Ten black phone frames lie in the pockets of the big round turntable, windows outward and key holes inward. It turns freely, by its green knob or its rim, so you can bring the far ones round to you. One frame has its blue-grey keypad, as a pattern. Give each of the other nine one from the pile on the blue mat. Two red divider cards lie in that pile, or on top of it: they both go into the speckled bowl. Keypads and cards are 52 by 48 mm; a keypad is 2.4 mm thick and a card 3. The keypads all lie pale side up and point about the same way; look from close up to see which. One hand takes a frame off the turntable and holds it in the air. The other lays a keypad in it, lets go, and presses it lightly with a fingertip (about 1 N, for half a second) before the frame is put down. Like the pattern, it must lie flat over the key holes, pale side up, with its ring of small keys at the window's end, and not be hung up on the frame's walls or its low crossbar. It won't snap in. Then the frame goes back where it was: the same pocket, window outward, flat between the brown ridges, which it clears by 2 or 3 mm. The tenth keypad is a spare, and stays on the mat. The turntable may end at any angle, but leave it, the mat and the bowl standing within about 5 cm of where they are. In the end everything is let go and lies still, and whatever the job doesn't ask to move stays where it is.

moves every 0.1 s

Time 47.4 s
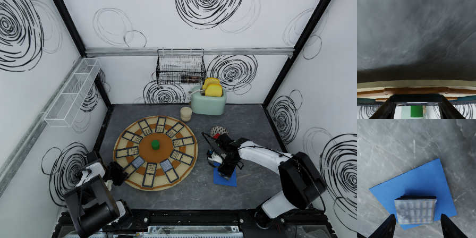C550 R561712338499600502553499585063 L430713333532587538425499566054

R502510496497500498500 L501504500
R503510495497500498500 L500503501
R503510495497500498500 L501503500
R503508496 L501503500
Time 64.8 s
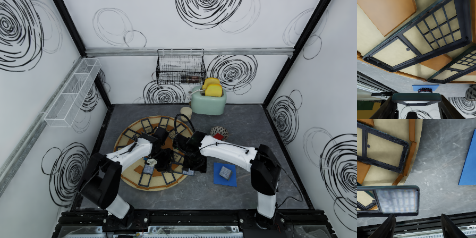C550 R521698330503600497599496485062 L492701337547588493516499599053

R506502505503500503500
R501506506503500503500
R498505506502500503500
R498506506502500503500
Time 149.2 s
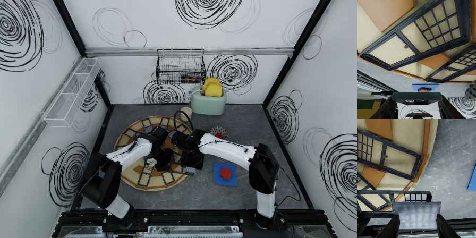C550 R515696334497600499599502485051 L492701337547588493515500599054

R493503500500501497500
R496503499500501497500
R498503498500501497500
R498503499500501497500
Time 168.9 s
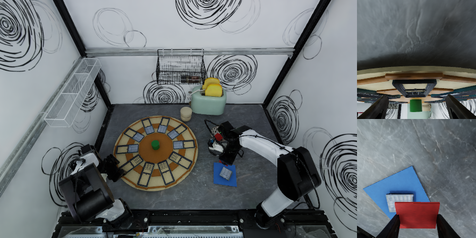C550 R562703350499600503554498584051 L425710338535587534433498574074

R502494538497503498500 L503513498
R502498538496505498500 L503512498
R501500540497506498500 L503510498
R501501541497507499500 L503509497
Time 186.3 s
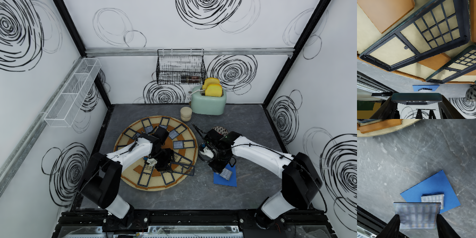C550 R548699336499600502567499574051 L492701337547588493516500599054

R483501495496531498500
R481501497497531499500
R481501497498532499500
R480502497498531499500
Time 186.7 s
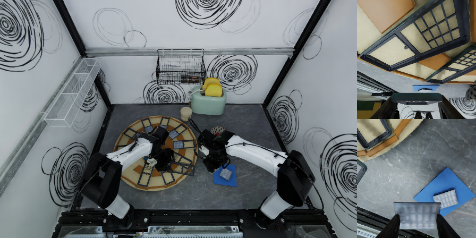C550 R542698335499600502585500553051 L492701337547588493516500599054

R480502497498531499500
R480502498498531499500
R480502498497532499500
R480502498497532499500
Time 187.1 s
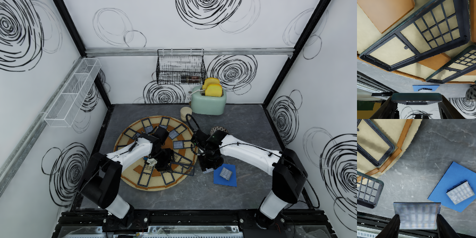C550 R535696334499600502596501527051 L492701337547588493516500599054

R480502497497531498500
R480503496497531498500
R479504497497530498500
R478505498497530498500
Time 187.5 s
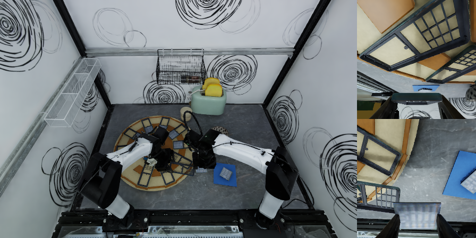C550 R528694334498600501600502500051 L492701337547588493516500599054

R476507500498522498500
R476509501498514498500
R479510501498508498500
R484510501498505498500
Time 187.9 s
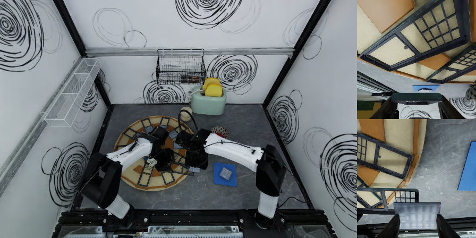C550 R520695334498600501599502486051 L492701337547588493516500599054

R488510501498503498500
R490509501498502497500
R490510501498501497500
R491510500498501497500
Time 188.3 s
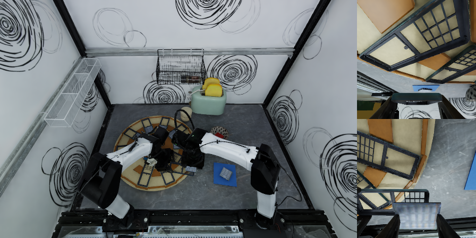C550 R516695335498600501599502485051 L492701337547588493516500599054

R492510500498501497500
R492510500498501497500
R494510501498500498500
R498510500498500498500
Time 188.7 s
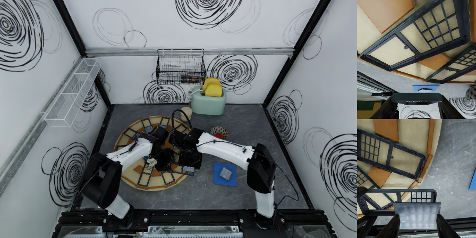C550 R513695335498600501599502484051 L492701337547588493516500599054

R500510499498500497500
R500510499498500497500
R500510499498500498500
R500510500
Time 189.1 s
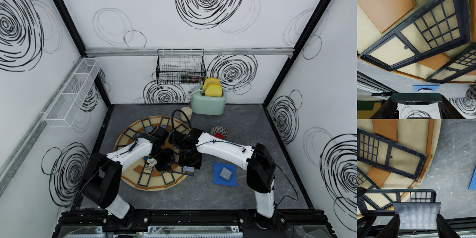C550 R514695335499600500599501484051 L492701337547588493516500599054

R500509500
R500506500
R500503500
hold
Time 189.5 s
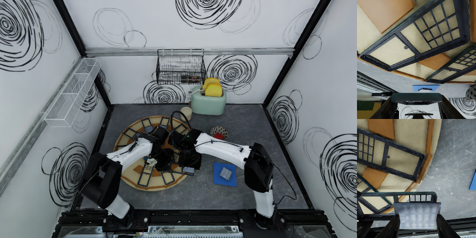C550 R514697334500600499599500484051 L492701337547588493516500599054

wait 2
R500504500
R500507499
R500507499
R501507498
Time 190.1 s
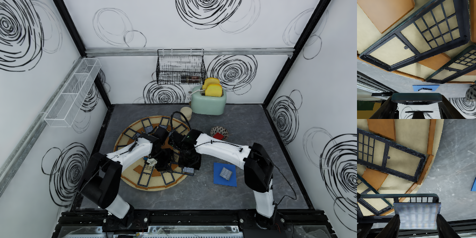C550 R513698335499600499599501484051 L492701337547588493516500599054

R500507498
R500509497
R500509496
R500507497
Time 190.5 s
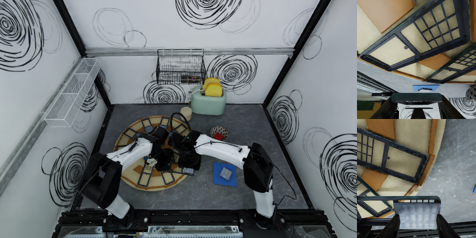C550 R513700334499600499599501485051 L492701337547588493516500599054

R500505497
R501504498
R501504498
R501504497
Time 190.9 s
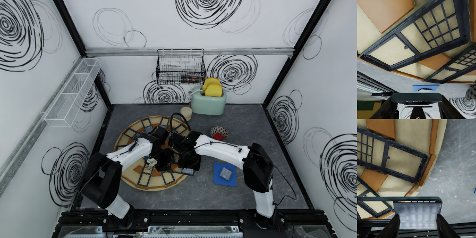C550 R513700334499600499599501484051 L492701337547588493516500599054

R501503497
R501502498
hold
hold
hold
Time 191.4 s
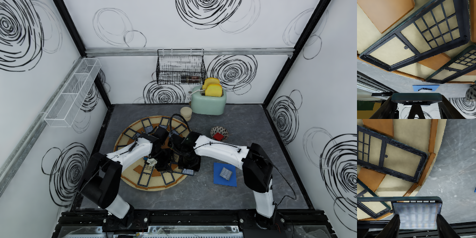C550 R513701334500600499599500484051 L492701337547588493516500599054

R501500500500499499514
R501500500500499499512
R501500501500499499508
hold
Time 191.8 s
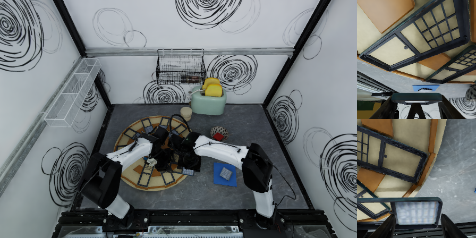C550 R513701334500600499599500484063 L492701337547588493516500599054

hold
hold
R500490501
R500482501
R499482501
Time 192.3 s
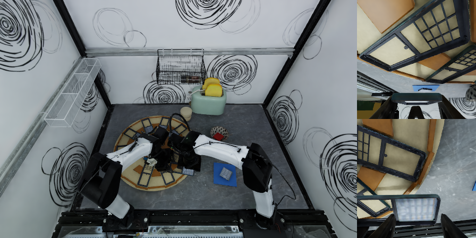C550 R513699334501600498599499485063 L492701337547588493516500599054

R500486501
R510493498
R518495497
R523497497
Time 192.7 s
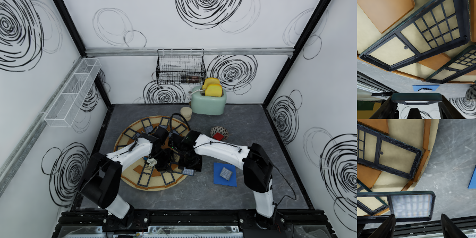C550 R516699332504600496599496485063 L492701337547588493516500599054

R522494498502500503500
R515490503504500505500
R507493505504500505500
R501498506504500505500
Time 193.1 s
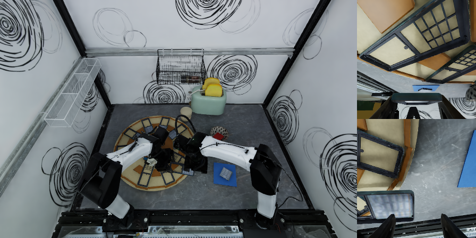C550 R521700331504600496599496485063 L492701337547588493516500599054

R499499505503500504500
R500500505503500504500
R499500506503500504500
R500500505503500504500
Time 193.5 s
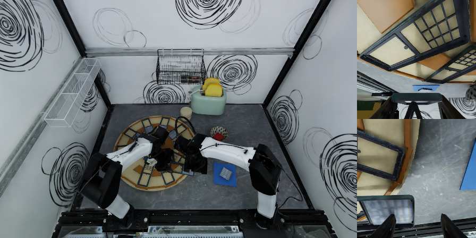C550 R521702331503600497599496486063 L492701337546588493516500599054

R499500505503500504500
R500501505502501503500
R501500504502501502500
R501499504 L502498499
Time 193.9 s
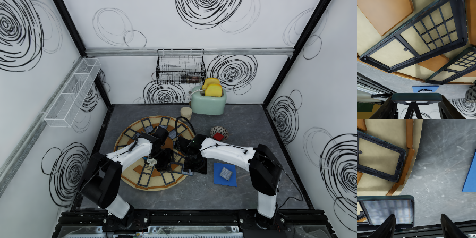C550 R521703331502600498599498486063 L492701337546589493516499599054

R501499504 L502498499
R501499504 L502499499
R501499504 L502499499
R501499504 L502499499
R501499504 L502499499
R501498503 L502499499
R501498503 L502499499
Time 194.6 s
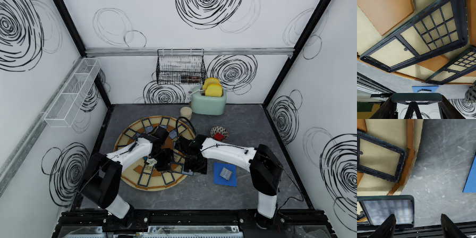C550 R521703331501600498599499486063 L492701337546589494515499599054

R501498503 L502499499
R501498503 L501499499
R501499502
hold
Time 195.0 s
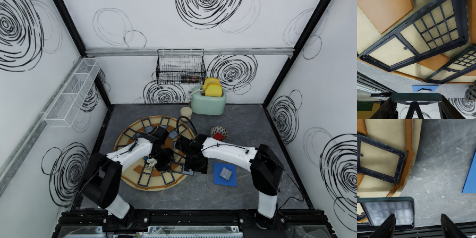C550 R521702332501600498599499485063 L492701337546588493515500599054

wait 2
R500486500
R500472500
R500463501
R500459500 L498501501
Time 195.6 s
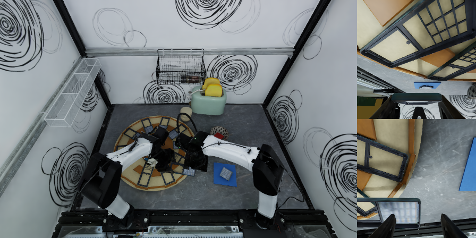C550 R520697333500600500599500485063 L493700336549587491517501599054

R511469494 L485503504502495503490
R521480490 L475503506503490503490
R532489489 L461504505503485503490
R538495488497498499500 L452506503502482503490
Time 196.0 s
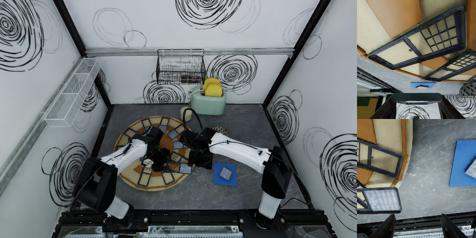C550 R527692333500600501599500483063 L487700337551586496508500600054

R536497489497498499500 L453507503502483503490
R527498492498492500500 L454508503502483503490
R519500495499487501500 L453509501501483503490
R515503496499484501500 L455509499501484503490
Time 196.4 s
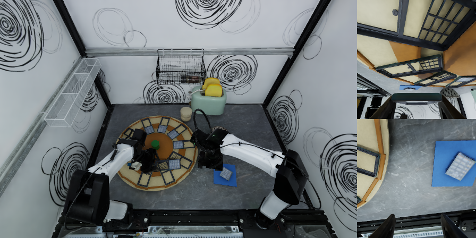C550 R537692331502600500599498488063 L472700338550586508488498599054

R513505498499481502500 L454508499501484503490
R511505499499479502500 L454508497500484503490
R509505500499479502500 L456508497499484502490
R509505500499478502500 L456509496499485502490
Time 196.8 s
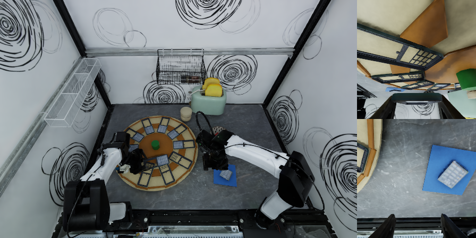C550 R542694332502600499600498502063 L459700339548586518471496596054

R509506501500478502500 L456509495499485502490
R509506500500479503500 L458509494499486502490
R509507501500478503500 L458508494499485501490
R508507502499477503500 L458508494499485501490
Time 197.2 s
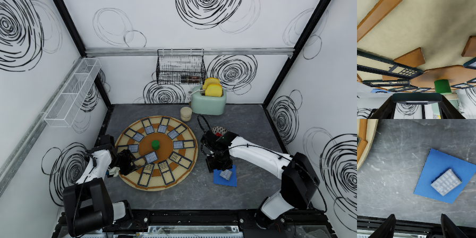C550 R548698333502600500598498522063 L444700340543585529452495587054

R507507502499478502500 L459508494498485501490
R508507502499477503500 L460511494498485501490
R509508501499475503500 L459514495498485500490
R508506501500478503500 L465514497498487500490
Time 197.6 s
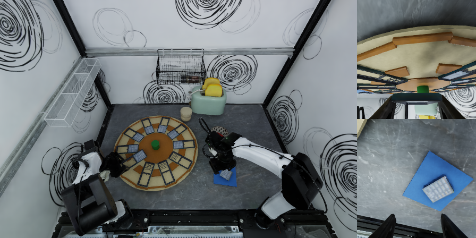C550 R553701334503600499592498540063 L430702339538585536437496577054

R508507501500476503500 L476526499499492501490
R510509502500473503500 L487536501500497502490
R513511503499471503500 L493533500
R514512504499469503500 L494523499
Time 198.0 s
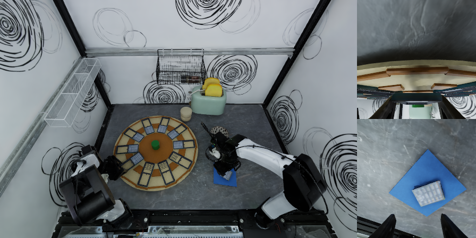C550 R559705335503600499581498559063 L427709338538585537434497575054

R513512504499468503500 L493510501501499503490
R510511503500469503500 L494507500500499503490
R505507503500475504500 L496507498
R499507502500481504500 L497508497
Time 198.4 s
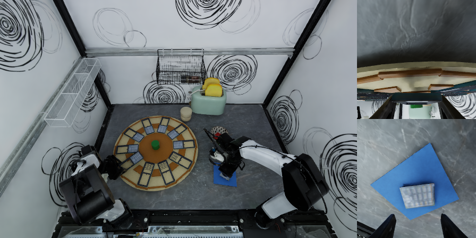C550 R564709336503600500564498577063 L426709340537585539434495575054

R496508502500487504500 L497508496
R495509500500491503500 L498507496497499501490
R495510499499494503500 L498505496
R495510499498495503500 L499503498
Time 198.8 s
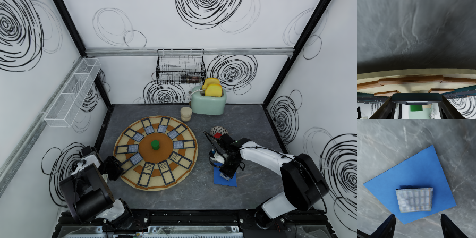C550 R565712337503600502558497581063 L426711339536585538434495575054

R495510499498496503500 L499501499
R496511498497496503500
R495510496497497502500
R495508496497497502500
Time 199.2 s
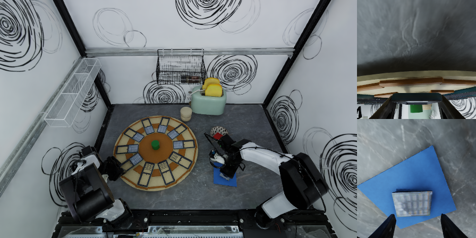C550 R565714337502600503556496583063 L425711339535586537434495575054

R494505496497498502500
R494504496496498502500
R494504495496498502500
R494503495496498502500
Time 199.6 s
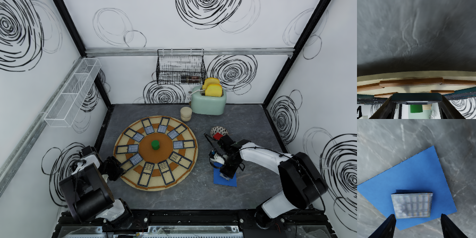C550 R565715337503600502556497583063 L425711339535586537434495575054

R494502496497498502500
R494500497498499503500
R496500498
R497499498
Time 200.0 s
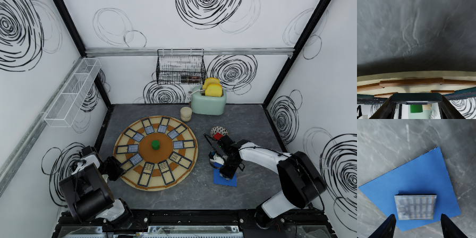C550 R564715337501600500555499583063 L426711339535586537433495575054

R498499499
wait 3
R500503500 L500501500
R500506500 L499502500
R500509500 L499503500500500499490
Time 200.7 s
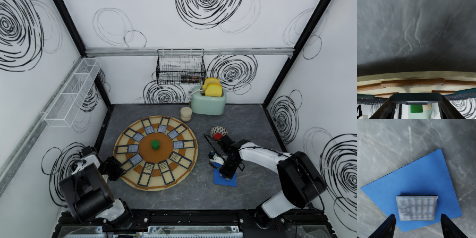C550 R564715337500600500555500583063 L426712338536586536433496574054

R500509499 L499503500
R501510498 L499503500499500499490
R501510499 L500503500
R500508499 L500503500500500499490
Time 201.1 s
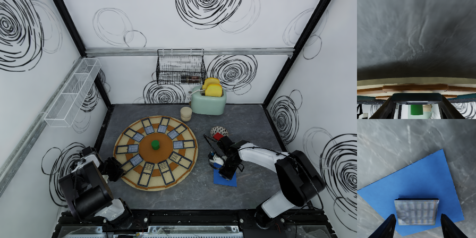C550 R564717337500600500555500583063 L426713338537586535433499574054

R501506499 L500503500
R501504499 L500503500500500499490
R501504498 L500503500
R501504498 L500502500
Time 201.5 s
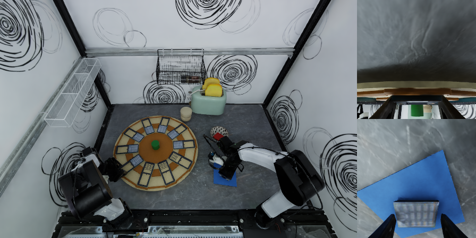C550 R564718337500600500555500583063 L426714338538586534433500574054

R501504498
R501503498
R500502499
hold
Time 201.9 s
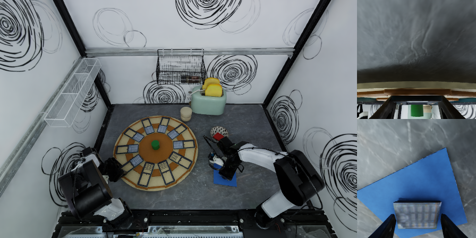C550 R564719336500600500555500583063 L426714338538586534433500574054

hold
hold
hold
hold
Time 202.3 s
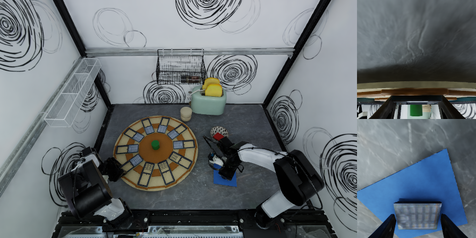C550 R564719336500600500555500584063 L426714338537586535433499574054

L502501499
hold
hold
hold
hold
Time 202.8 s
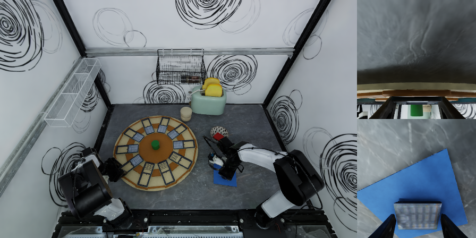C550 R564719336500600500555500584063 L426714338538586535433500574054

R501500500500500499483 L500501500498501501522
R501500500500500499483 L500503500497501503522
R501500500500500499490 L500503500497500502516
R501500501500500499495 L499504500498500502500
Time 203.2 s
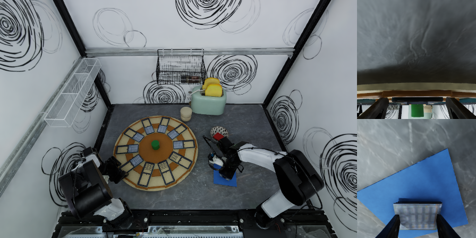C550 R564719336500600500555500584051 L426714338538586534433500575074

R501497501500500499495 L498504499
R501495501500500500495 L498504499
R501488501500500500505 L495505503497503502500
R500483501 L490506508497507502500
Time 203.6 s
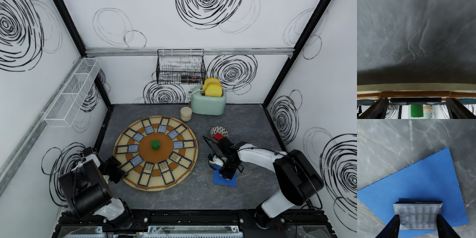C550 R564719336501600499555501584051 L426714339538586534434499575074

R500476501 L483505519498514502500
R499471504 L478505526498519502500
R498475505 L477505530498523503500
R499483504 L479506530498525503500
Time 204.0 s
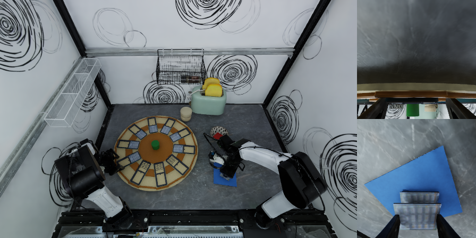C550 R564714336501600499555501584051 L419714349544586528447499585074

R500489503 L483506530498526503500
R500491503 L485506531498527503500
R499491504 L488506531498528504500
R499491505 L490507532498528504500
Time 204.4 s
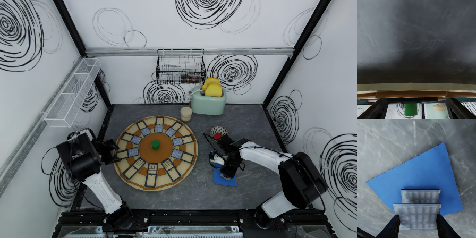C550 R564713335501600498555501583051 L414714362549585519468497595074

R498491505 L493507524497524504500
R498493505 L495508517497520503500
R499497502 L497507504496514503500
L498506495494509503500
